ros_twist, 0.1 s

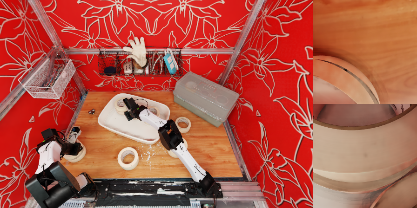R 485 144 39, 52 40 -76, 62 -79 1, 49. L 202 412 73, 37 -6 -93, -13 -99 1, 24. Camera -133 -54 880, 65 0 -76, 0 -100 0

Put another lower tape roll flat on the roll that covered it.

right_twist: {linear: {x: 0.000, y: -0.004, z: -0.001}, angular: {x: 0.00, y: 0.00, z: 0.00}}
right_gripper: {position: 0.046}
left_twist: {linear: {x: -0.002, y: -0.002, z: -0.005}, angular: {x: 0.00, y: 0.00, z: 0.00}}
left_gripper: {position: 0.015}
